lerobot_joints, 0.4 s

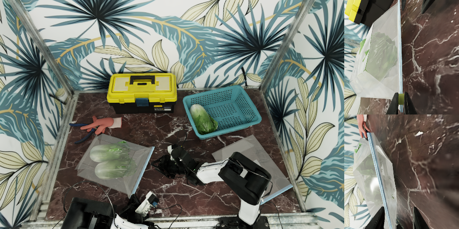R joints 48 105 40 31 -20 81, 252 62 57, 26 81 -52, -24 -47 -85, 37. L joints -102 101 37 -65 -58 -77, 114 149 66, 89 16 -43, -26 -60 -75, 8. Camera -97 2 996, 56 -2 -83, -3 -100 1
{"right_j1.pos": 47.8, "right_j2.pos": 105.4, "right_j3.pos": 40.2, "right_j4.pos": 31.4, "right_j5.pos": -19.8, "right_j6.pos": 81.1, "right_grip.pos": 39, "left_j1.pos": -101.8, "left_j2.pos": 100.6, "left_j3.pos": 37.0, "left_j4.pos": -64.8, "left_j5.pos": -57.7, "left_j6.pos": -76.6, "left_grip.pos": 8}

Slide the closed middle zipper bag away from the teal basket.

{"right_j1.pos": 48.0, "right_j2.pos": 105.1, "right_j3.pos": 40.7, "right_j4.pos": 32.9, "right_j5.pos": -21.5, "right_j6.pos": 80.1, "right_grip.pos": 40, "left_j1.pos": -101.8, "left_j2.pos": 100.6, "left_j3.pos": 37.0, "left_j4.pos": -64.8, "left_j5.pos": -57.7, "left_j6.pos": -76.6, "left_grip.pos": 0}
